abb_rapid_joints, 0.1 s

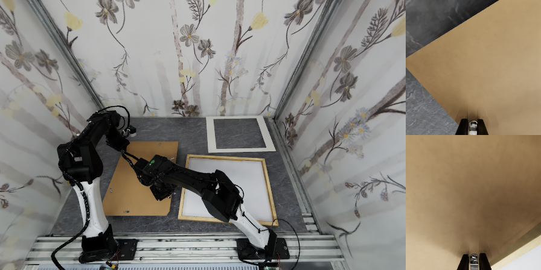R joints 62 133 118 -76 -1 25, 202 93 61, -3 -2 -100, 60 -80 0, 8. L joints 8 133 117 -75 1 37, 445 369 53, -3 -1 -100, -50 -87 2, 8. Camera -60 -60 803, 64 -1 -77, -1 -100 1
T_ROB_R: MoveAbsJ [61.9,132.7,117.9,-76.3,-1.1,25.0], vmax, fine, tool0;
T_ROB_R: g_MoveTo 7.7;
T_ROB_L: MoveAbsJ [8.1,133.3,116.5,-74.9,1.5,37.4], vmax, fine, tool0;
T_ROB_L: g_MoveTo 7.9;

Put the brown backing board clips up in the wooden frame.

T_ROB_R: MoveAbsJ [58.9,126.8,107.8,-70.6,0.2,15.9], vmax, fine, tool0;
T_ROB_R: g_MoveTo 0.0;
T_ROB_L: MoveAbsJ [7.3,129.0,110.6,-71.9,1.0,40.1], vmax, fine, tool0;
T_ROB_L: g_MoveTo 0.0;
